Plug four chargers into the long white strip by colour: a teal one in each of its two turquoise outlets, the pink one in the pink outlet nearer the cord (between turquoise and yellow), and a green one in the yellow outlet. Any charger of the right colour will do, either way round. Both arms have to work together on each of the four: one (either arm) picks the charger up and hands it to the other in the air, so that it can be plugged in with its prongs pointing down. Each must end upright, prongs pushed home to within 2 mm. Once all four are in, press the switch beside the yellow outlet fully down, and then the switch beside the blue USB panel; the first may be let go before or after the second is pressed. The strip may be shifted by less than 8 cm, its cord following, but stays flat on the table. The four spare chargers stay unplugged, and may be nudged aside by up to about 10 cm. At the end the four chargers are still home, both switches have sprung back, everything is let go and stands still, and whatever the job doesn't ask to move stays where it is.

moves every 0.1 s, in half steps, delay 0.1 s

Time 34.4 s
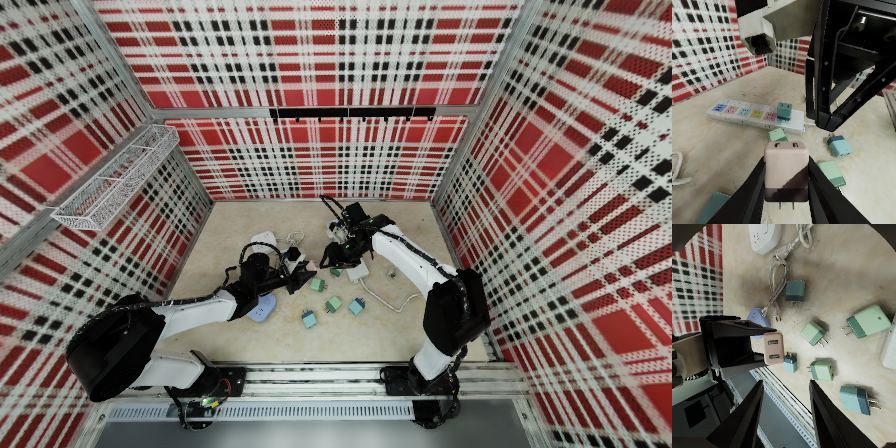C551 R486660336436577498574562527049 L477669337583532547551494414039

R479476518511498513500 L508480497507504495490
R489486510506498506500 L504486499
R494494506 L503490501
R499498504 L502494499
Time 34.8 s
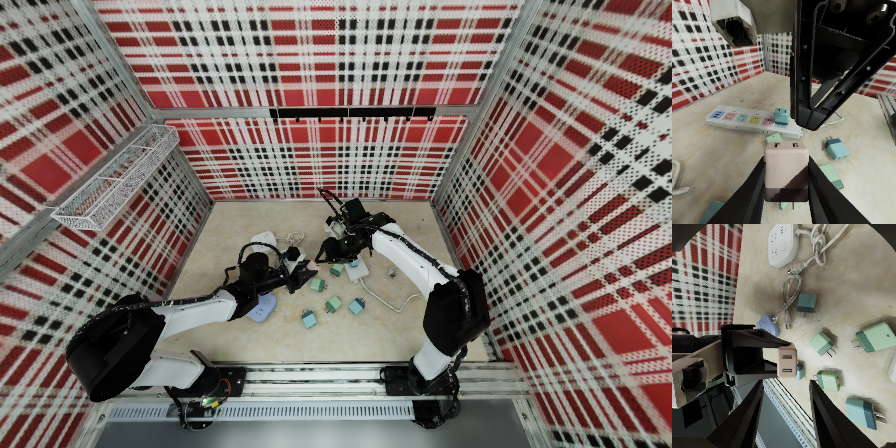C551 R483655339431573501569565531049 L477667337584528546549495413039

L500496500
R502504499
R502506499
R502504499
R502504499
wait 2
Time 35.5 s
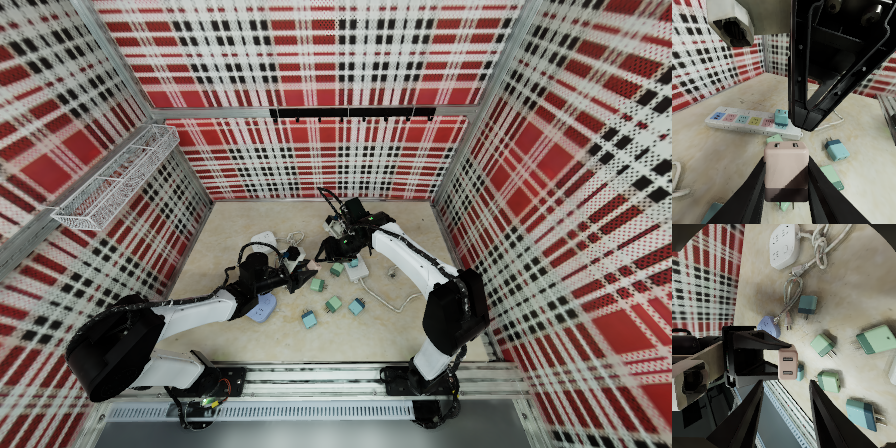C551 R482655339431573501569565532049 L478666337585528546549495413039

hold
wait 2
R491514499
R482524498
R470538498497500499500
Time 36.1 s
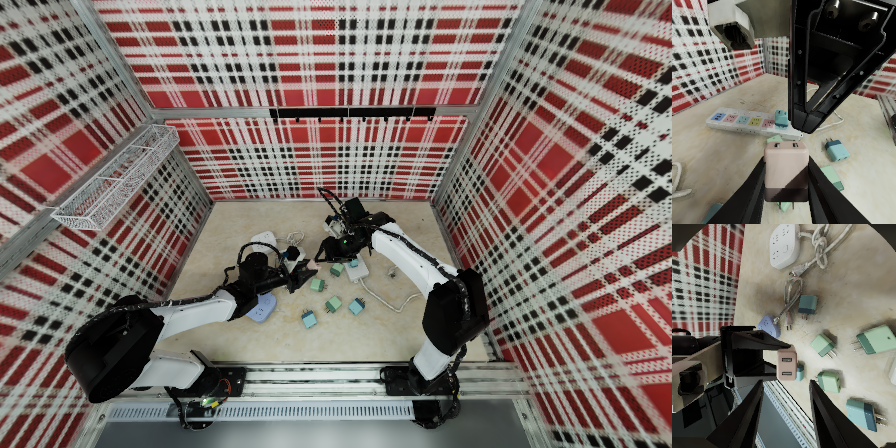C551 R481656339431572500569565533049 L477666337584527546549495413039

R466548500
R470550500497504497500
R474546503499506496500
R483532506
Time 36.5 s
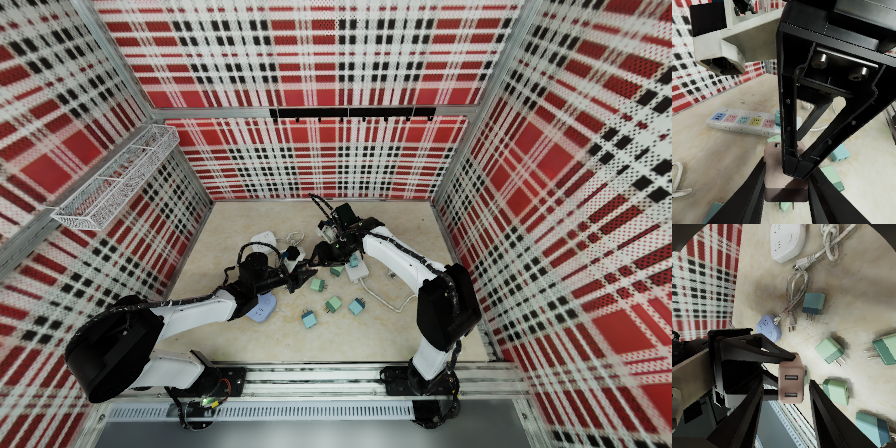C551 R476661338431573498568565533049 L477666337584527546549495413039

R488524509
R496518508
R501516504
R503516501
